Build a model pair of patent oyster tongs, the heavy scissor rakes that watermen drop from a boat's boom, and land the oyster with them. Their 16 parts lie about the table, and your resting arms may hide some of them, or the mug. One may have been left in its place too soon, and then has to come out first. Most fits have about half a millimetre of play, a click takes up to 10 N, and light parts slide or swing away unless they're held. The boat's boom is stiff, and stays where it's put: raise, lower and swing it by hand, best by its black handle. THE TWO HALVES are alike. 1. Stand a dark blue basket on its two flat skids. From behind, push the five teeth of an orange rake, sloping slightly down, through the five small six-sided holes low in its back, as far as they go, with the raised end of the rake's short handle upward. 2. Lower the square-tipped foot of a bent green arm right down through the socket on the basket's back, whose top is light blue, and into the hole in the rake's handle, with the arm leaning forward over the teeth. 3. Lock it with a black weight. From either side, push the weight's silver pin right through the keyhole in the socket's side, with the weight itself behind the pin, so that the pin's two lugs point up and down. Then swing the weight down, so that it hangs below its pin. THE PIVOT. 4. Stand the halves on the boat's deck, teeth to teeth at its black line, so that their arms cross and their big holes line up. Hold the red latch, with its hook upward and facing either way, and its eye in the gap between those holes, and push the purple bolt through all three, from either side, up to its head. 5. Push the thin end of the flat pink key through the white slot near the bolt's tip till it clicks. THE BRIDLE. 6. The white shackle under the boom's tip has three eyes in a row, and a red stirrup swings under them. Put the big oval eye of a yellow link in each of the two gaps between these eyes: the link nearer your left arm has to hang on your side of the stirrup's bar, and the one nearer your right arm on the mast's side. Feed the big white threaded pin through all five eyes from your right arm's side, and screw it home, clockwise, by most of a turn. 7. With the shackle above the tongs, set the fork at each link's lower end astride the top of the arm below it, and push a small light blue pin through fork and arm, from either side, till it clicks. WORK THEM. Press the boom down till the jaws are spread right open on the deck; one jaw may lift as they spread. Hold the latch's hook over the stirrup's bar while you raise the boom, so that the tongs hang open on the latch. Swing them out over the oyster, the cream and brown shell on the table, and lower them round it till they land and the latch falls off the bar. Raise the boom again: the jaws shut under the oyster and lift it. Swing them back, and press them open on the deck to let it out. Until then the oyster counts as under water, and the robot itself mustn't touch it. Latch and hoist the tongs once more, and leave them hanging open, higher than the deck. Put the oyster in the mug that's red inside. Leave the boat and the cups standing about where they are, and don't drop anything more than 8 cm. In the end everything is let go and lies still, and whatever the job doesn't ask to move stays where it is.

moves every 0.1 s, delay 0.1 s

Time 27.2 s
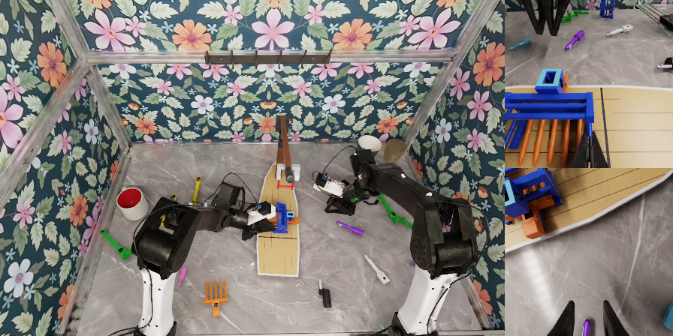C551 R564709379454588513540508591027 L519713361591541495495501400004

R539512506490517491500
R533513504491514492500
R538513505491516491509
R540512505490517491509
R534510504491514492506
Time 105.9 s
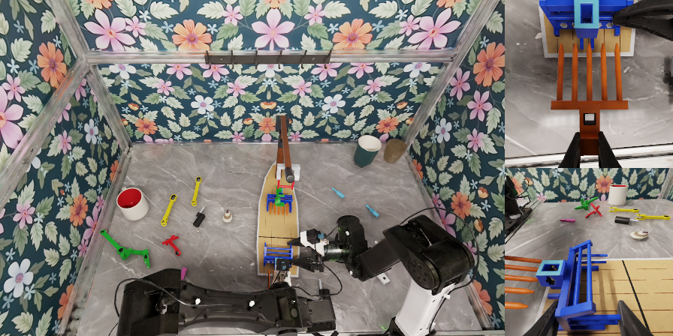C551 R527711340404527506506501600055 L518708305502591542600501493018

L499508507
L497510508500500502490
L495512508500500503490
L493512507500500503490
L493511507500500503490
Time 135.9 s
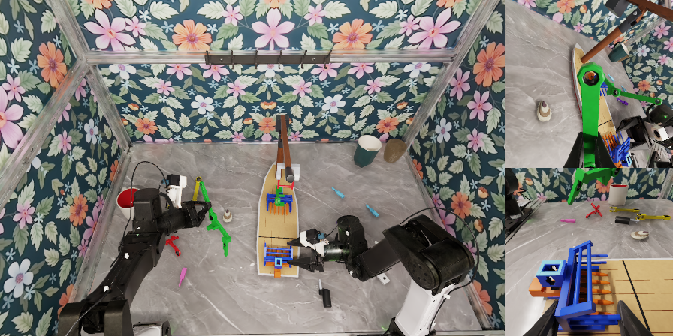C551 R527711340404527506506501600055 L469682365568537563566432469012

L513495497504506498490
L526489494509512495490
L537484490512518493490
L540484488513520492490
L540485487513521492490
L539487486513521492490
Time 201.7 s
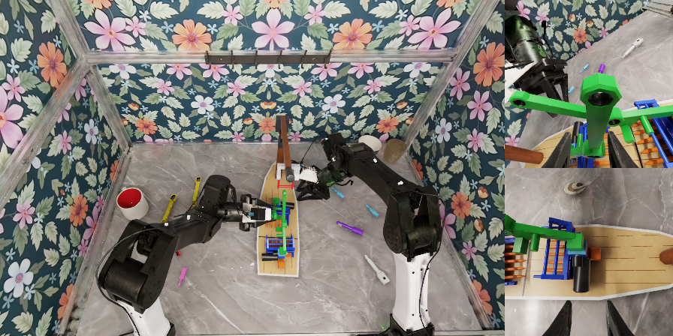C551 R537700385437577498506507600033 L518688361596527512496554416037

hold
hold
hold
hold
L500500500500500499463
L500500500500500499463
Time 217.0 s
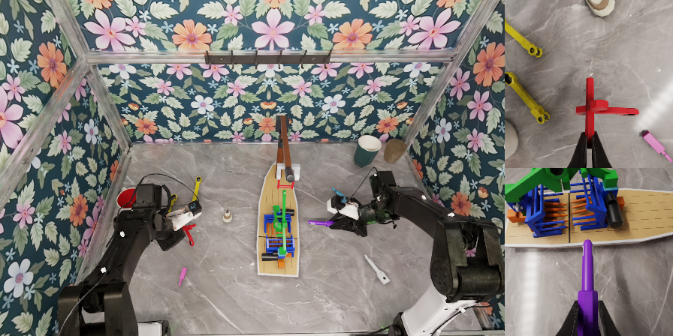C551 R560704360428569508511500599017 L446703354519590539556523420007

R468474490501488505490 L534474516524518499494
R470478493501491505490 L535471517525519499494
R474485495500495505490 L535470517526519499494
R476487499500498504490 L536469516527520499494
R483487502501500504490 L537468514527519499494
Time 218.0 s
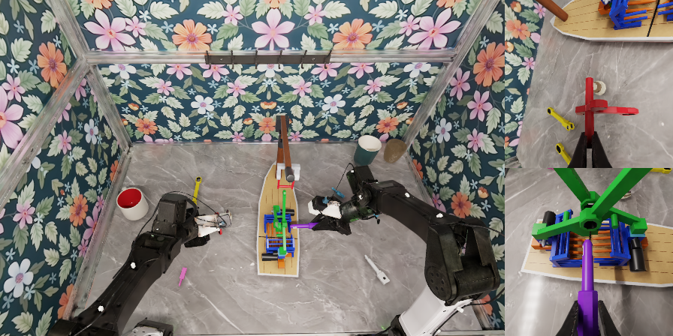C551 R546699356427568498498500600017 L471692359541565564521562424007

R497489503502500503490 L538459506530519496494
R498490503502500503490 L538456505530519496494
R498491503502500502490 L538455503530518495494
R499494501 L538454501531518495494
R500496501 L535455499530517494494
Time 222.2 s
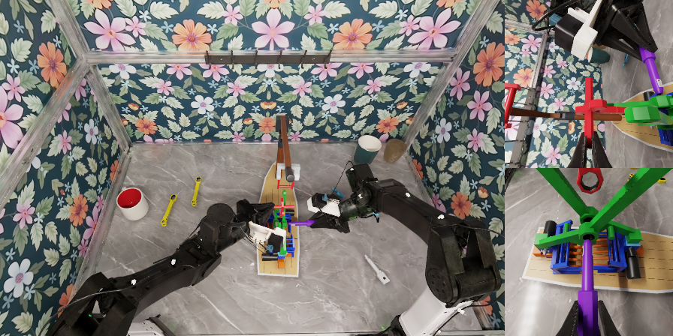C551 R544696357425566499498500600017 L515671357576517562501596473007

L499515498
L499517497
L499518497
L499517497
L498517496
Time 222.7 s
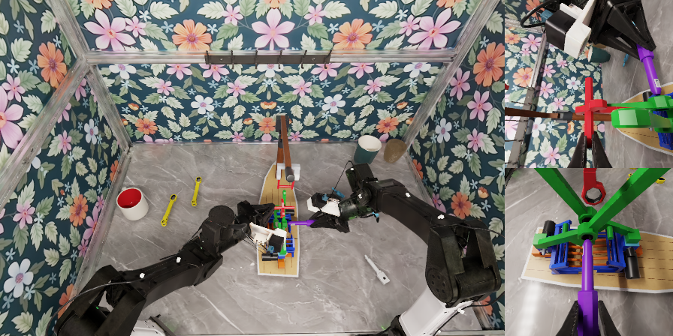C551 R544696357425566499498499600017 L515674358576515563502597474007

L498516496
L498513496
L498511496
L498509496
L498510496
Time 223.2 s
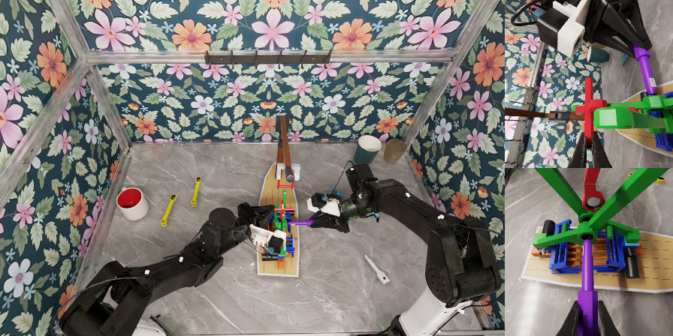C551 R544696357425566499498499600017 L515675358576515563502597475007

L498511496497500502493
L498511496497500502493
L498510496
L499508497
L499505498
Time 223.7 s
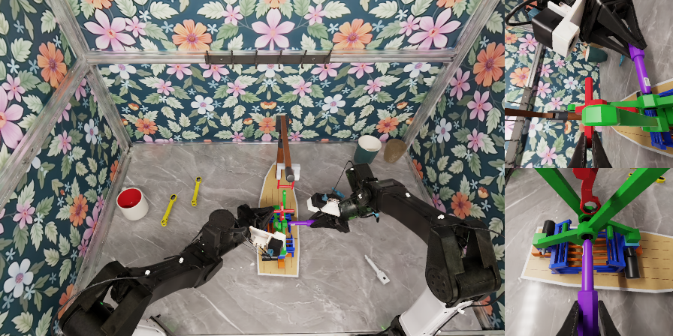C551 R544696357425566499498499600017 L515677357576516563501597474007

L499502499
hold
hold
hold
hold
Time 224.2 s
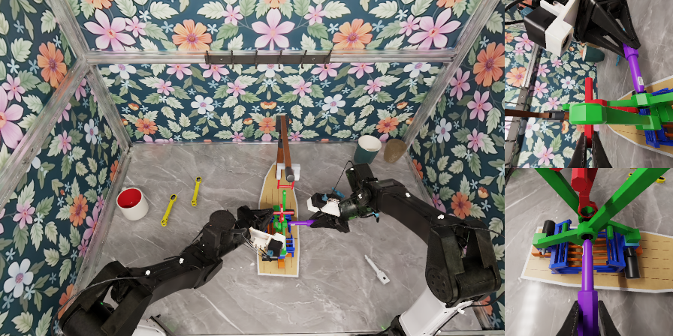C551 R544696357425566499498499600017 L515678357576518563500596473007

L500498500
L500498500
L500498500
L500499500502500499493
L500501499503500499493
L500503499504500499493
L501503500504500499493
L502505501503500499493
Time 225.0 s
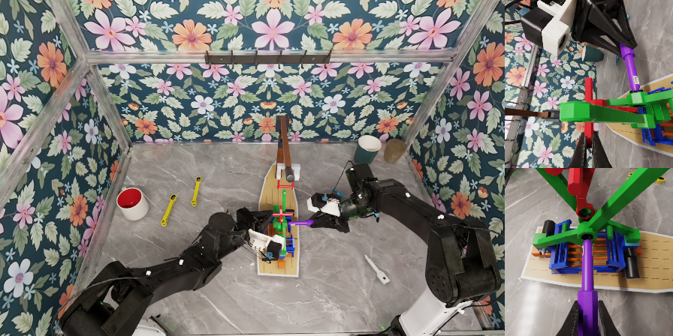C551 R544696357425566499498499600017 L514679356576517563501596473007

L502507502
L502508502
L502508502
L503508502
L503508502
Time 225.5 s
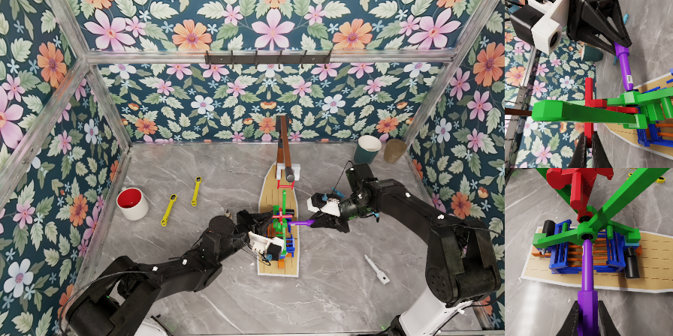C551 R544696357425566499498499600017 L514682356576516563501596474007

L502505501
L502503501
L502500501
L502500501
L502502501
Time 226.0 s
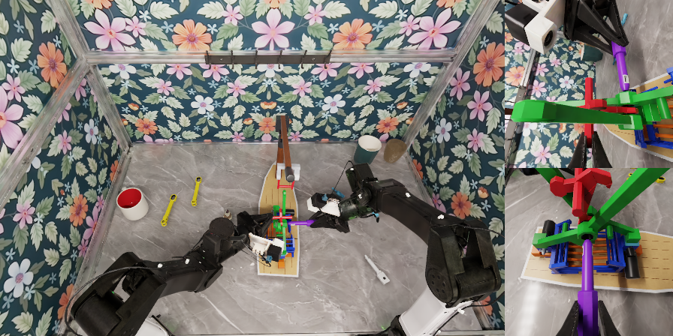C551 R544696357425566499498499600017 L515684356576515563502597474007

L502502501
L501502501
hold
hold
hold
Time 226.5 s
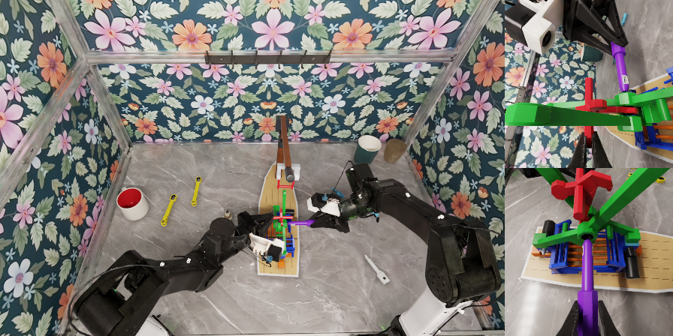C551 R544696357425566499498499600017 L515684356576515563502597475007

hold
hold
L501501500
L502502500500501501493
L502502500
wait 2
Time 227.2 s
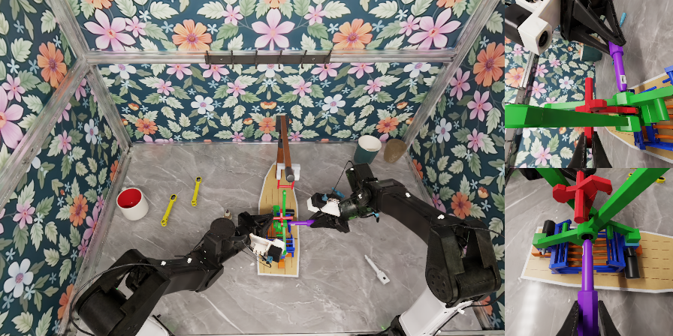C551 R544696357425566499498499600017 L515685356576516563501597475007

L501498500
L501498500
L501498500
L501498500
L501498500
L501498500
L501498500
hold
L501498500
hold
R499500500
R497500500
R496500500
R495500500
R496501501
R496501501
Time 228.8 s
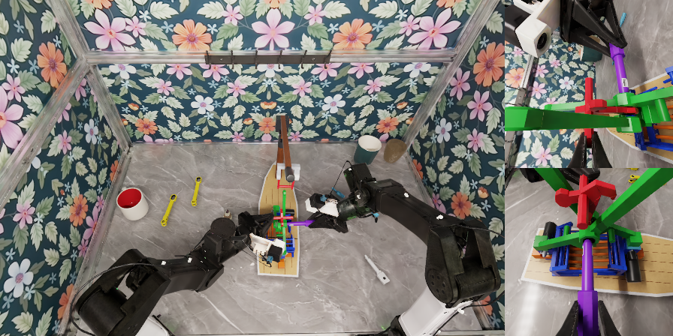C551 R542696357425566499497499600017 L515685357576516563500597476007

R496501501
R496501501
R496502501
R496502500
R496502500
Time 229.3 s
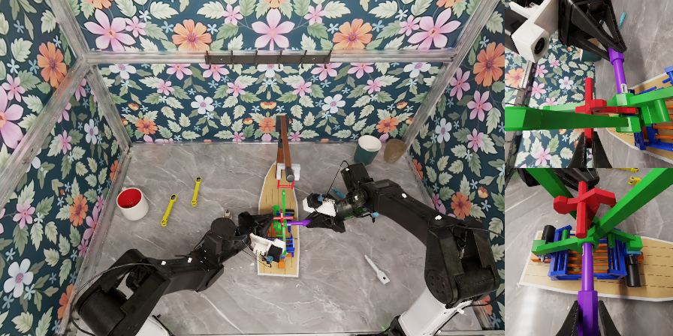C551 R541696357425566499497498600017 L515685357576516563500597475007

R496502500
R498502500
R499502500
hold
hold
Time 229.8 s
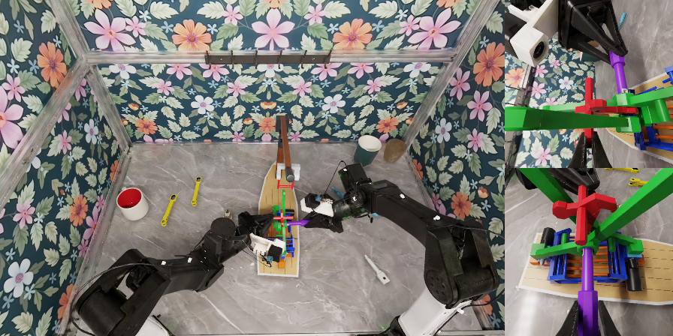C551 R539696357424566499497498600017 L515685357576516563500597475007

hold
hold
hold
hold
hold
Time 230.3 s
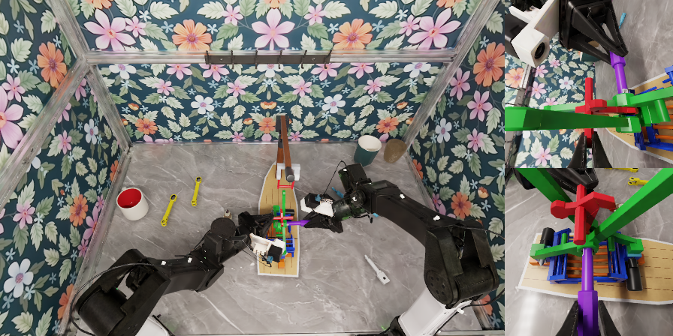C551 R539696357425566499498499600017 L515685357576516563500597475007

L499498500
L499498499
hold
hold
L499502500
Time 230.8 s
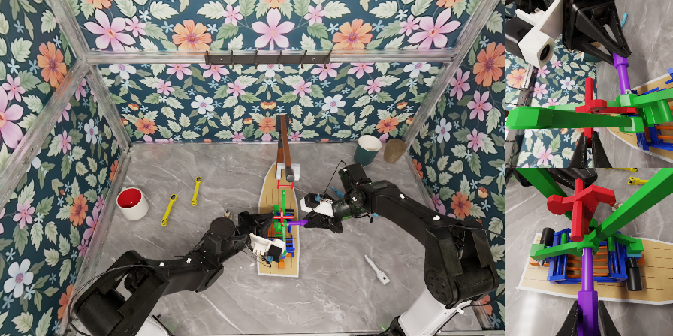C551 R539696357425566499498499600017 L515684356576515563501597476007

L499502500
L499502500
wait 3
R498500500
R495500500
R493500500
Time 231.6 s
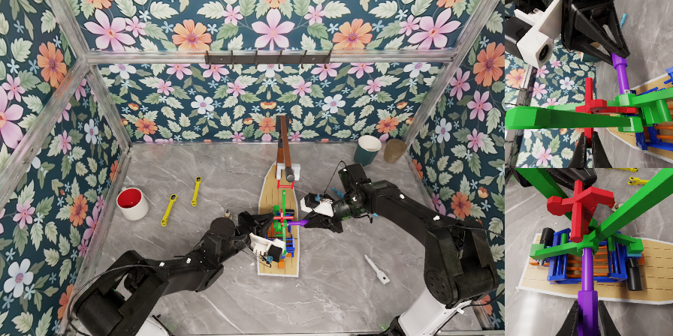C551 R539696357425566499498499600017 L515684356576515563500597476007

R492500500
R492500501
R493500501
R492501501
R492501501
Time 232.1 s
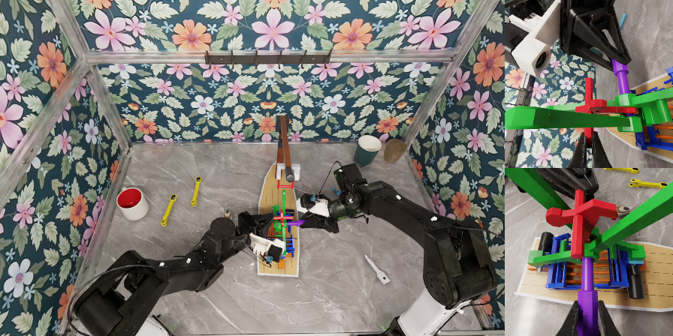C551 R536696357425566499498499600017 L515684356576516563500597476007

R492501501
R492501501
R491501501
R491501501
R491501501
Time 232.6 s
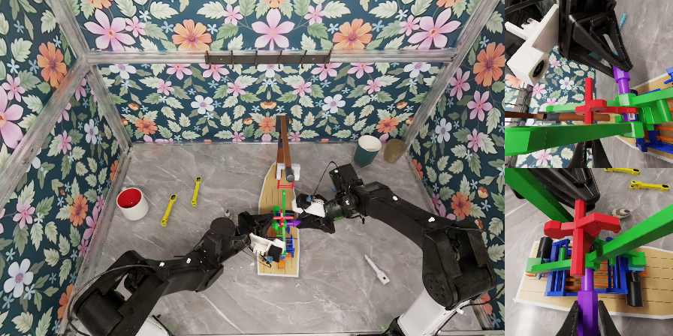C551 R533696356425566499498498600017 L515684356576516563500597476007

R491502501
R493502501
R495502501
R496502502
R497502502
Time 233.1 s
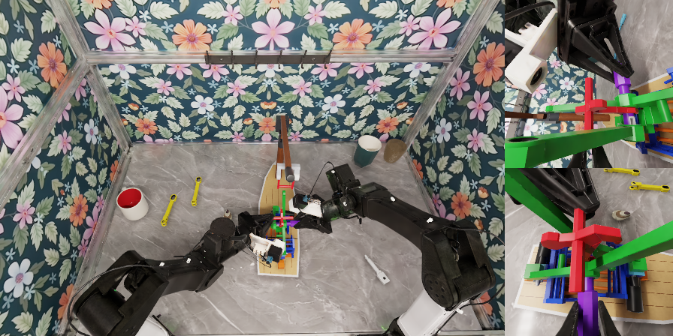C551 R532696356425567500499499600017 L515684356576515563500597476007

R497502501
R497502501
R497502502
R498502502
R498501501
hold
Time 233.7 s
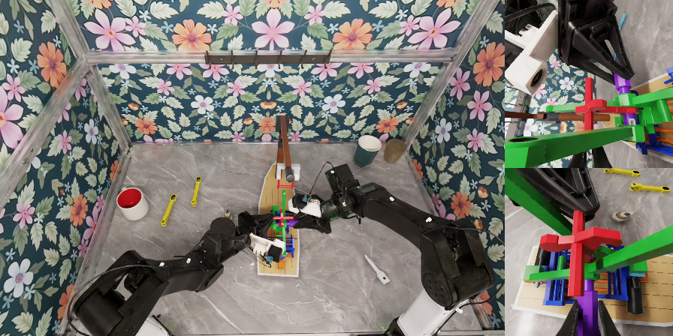C551 R531696356425566499498499600017 L515684356576516563500597476007

hold
hold
L500500500500499500514
L500500500500499500508
L500500501500499500506
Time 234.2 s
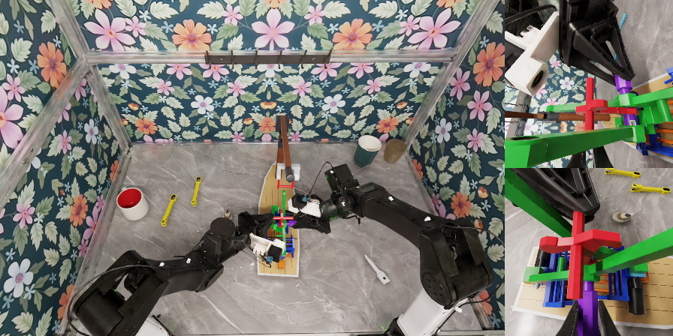C551 R530696356424565499498499600017 L515684356576515563501597476013

L500502500
R502500501
hold
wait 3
L492502500
L483502499
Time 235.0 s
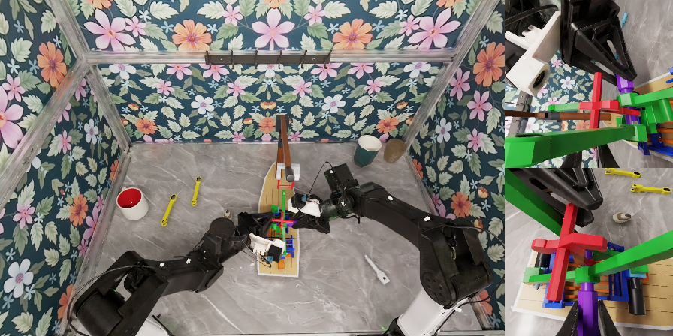C551 R530696356424566499498499600017 L515684356576515563501597476015

L478501499
L478498500
L486500500
L492505499498502500500
L497514498497502501500
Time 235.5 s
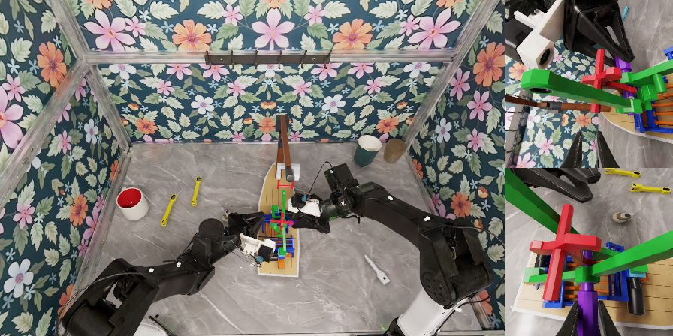C551 R530696357425566499498499600017 L508684356575515564502597476015

L500518500496502501500
L501523501495501500500
L501524502494500500500
L501520502495500499500
L502514502497500498500
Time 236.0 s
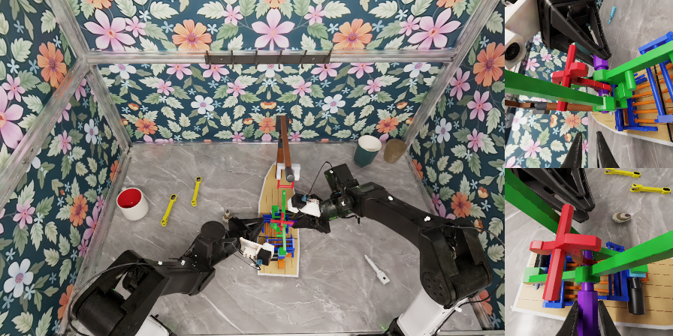C551 R530696357425566499498499600017 L508691356575520563500595470015

L502511503498500498500
L501509502
L503504502
L506502502
L508502502499499499500
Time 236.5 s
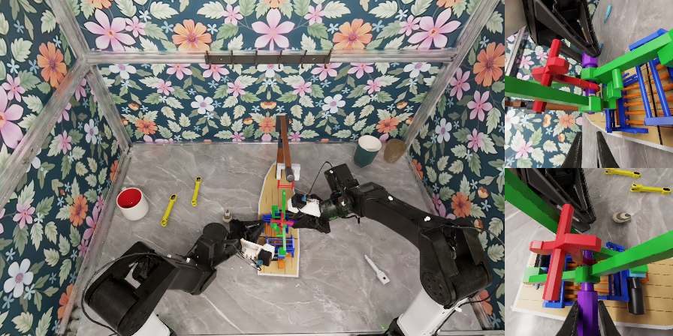C551 R530696357425566499498499600017 L509695356575521562501595468015

L509502503
L506500505
L503498507
L501498507
L502497507
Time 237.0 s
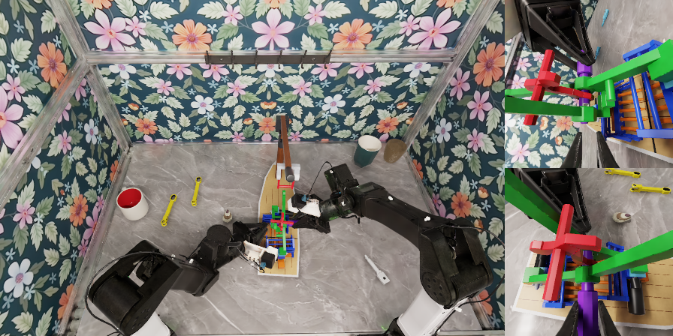C551 R530696357425566499498499600017 L511696355576522562500594466015

L502497507
L502497507
L501498505
L500499503
L500499502
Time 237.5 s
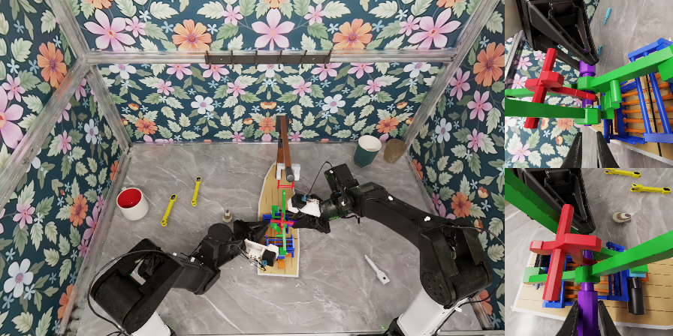C551 R530696357425566499498499600017 L512696356575521562501594466015

hold
hold
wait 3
R498500500 L502501500
R496500500 L505501500
R495500500 L507500501
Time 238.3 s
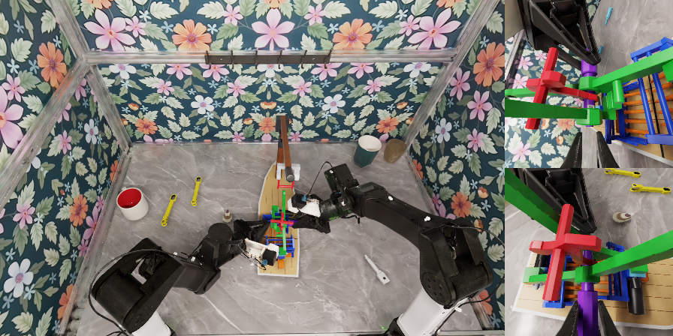C551 R530696357425566499498499600017 L512696357575521563502594467015

R494500500 L509499500
R492500500 L509499500
R490500500 L509501499
R491501500 L511501498
R493501499 L512500498
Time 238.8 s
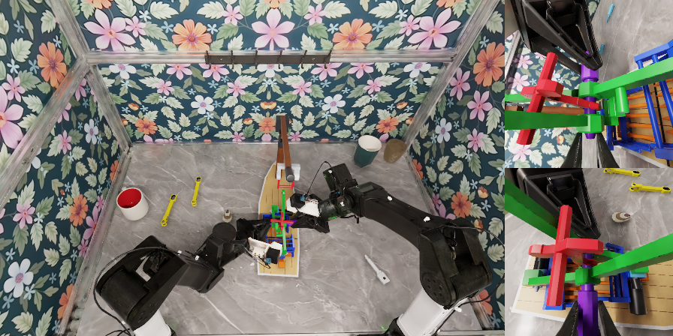C551 R530696357425566499498499600017 L514696358574521564502594467015

R495501499 L509499498
R495501499 L507499497
R495501499 L505499497
R495501499 L505499497
R496501499 L505499497
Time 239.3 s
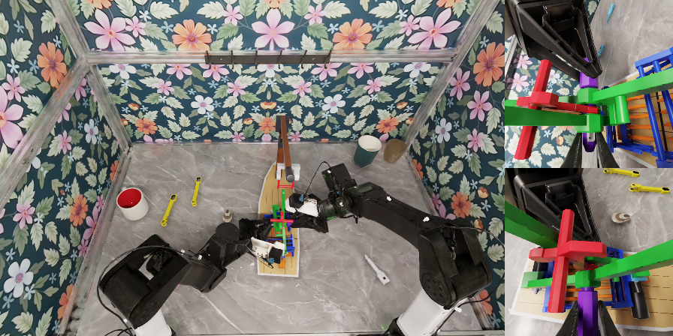C551 R529696357425567500499498600017 L515696358573521565502594467015

R496501499 L505499497
R497501499 L505499497
R498501499 L504499497
R499501499 L504499497
R499501499 L503499497
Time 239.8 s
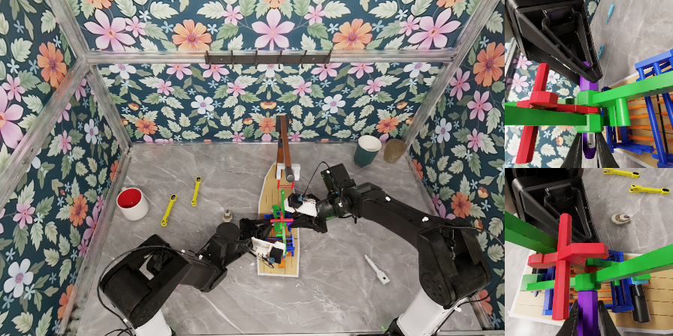C551 R528696357425566500499498600017 L515696358573521564502594467015

R499501498 L503499497
L503499497
L503499497
L503499497
L503499497
L503499497
L503499497
L503499498
L503499497
L502499497
R501501499 L491499497
R503501499 L480500496
R503501499 L469499492
R503500499 L459498489
R504500499 L457499492499497501500
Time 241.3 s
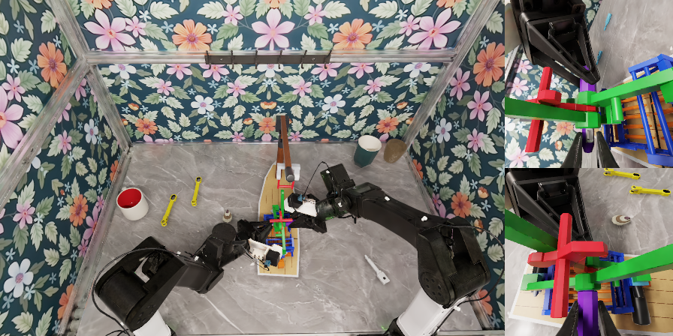C551 R528696357425566499498499600017 L513695355577520561502594466015

R504500499 L462503493497495502500
R504500499 L466511495490491502500
R504500499 L465520497482487502500
R504500499 L462526499476483501500
R504500499 L460530500473481501500
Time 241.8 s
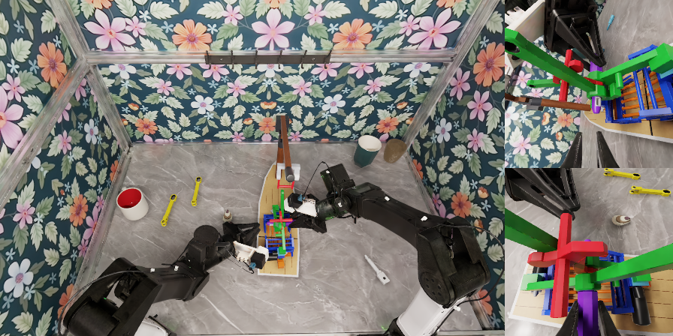C551 R528696357424566499498499600017 L505691352577521561506592461015

R503500499 L457535500471478502500
R502500499 L456537499470477502500
R502500498 L454537498471476502500
R502500498 L454535497471475502500
R502500498 L454534496472474502500
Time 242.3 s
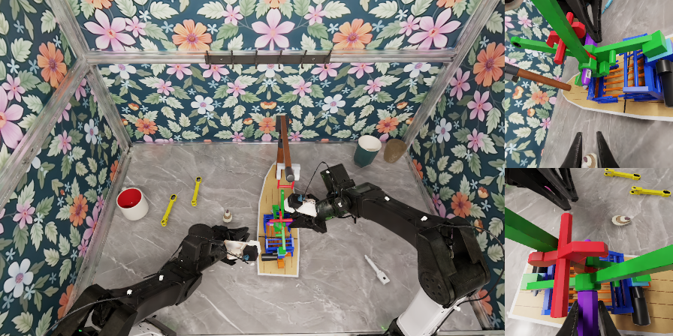C551 R528696357424566499498498600017 L496696350568536564517577438015

R502500498 L454532495472474501500
R502500498 L454529496474474501500
R501500498 L455526496475473501500
R501500498 L456523495476473501500
L457521494476473501500
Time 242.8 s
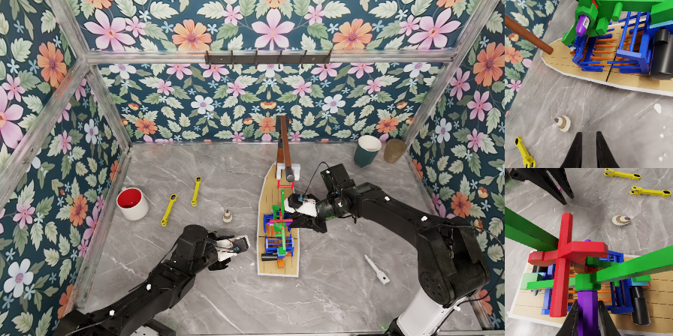C551 R528696357424566499497498600017 L486702347556554563534555424015

L455521493477473502521
L456521492477473502521
L456521490478472502513
L456519488478472502500
L456518487479472503500
